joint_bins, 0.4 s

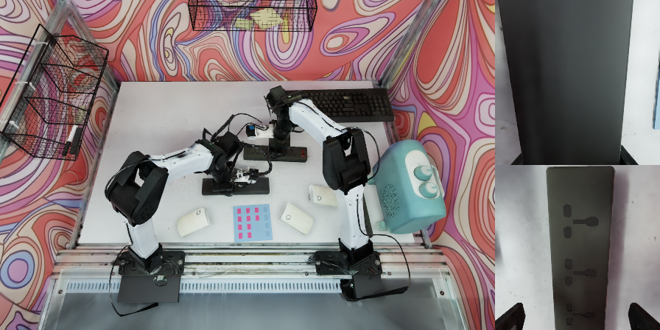R joints 25 126 105 -65 -11 -61, 390 -87 66, -1 20 -98, 100 -6 -2, 80. L joints -39 106 65 -43 9 52, 254 70 25, -1 -20 -98, -100 0 2, 57. Camera -142 -2 945, 46 1 -89, 0 -100 -1

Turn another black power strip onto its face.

131 136 113 152 128 131 221 128 127 128 129 128 128 45
